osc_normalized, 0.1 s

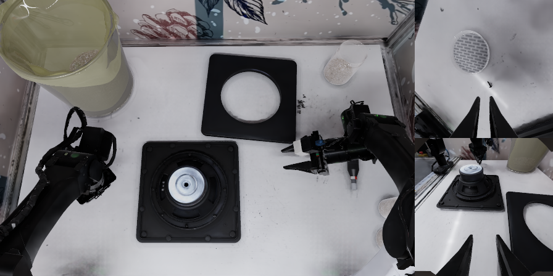R 335 -194 98, -5 88 -48, 100 6 0, 41. L 271 316 51, 0 30 -95, 68 -70 -22, 17. Camera 147 2 848, 31 1 -95, 0 -100 -1

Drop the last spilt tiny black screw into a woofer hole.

[0.000, 0.000, 0.000, 0.000, 0.000, 0.000, 0.15, 0.000, -0.002, -0.001, 0.008, 0.090, -0.296, 0.63]
